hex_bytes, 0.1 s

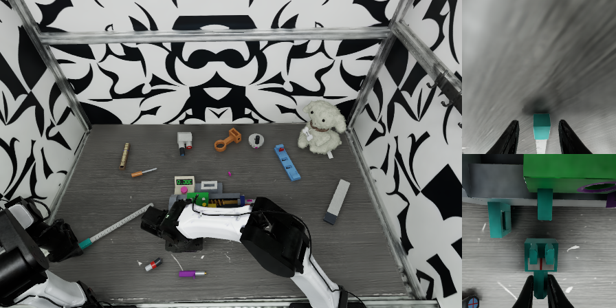R -132 827 333, 0 97 24, 100 -1 3, 13. L -480 836 324, 17 97 15, -60 -1 80, 39. Camera 861, 0 77 64, 100 0 0

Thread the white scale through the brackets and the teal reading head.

800800800800800800FFF8007FF7F98008008008F1
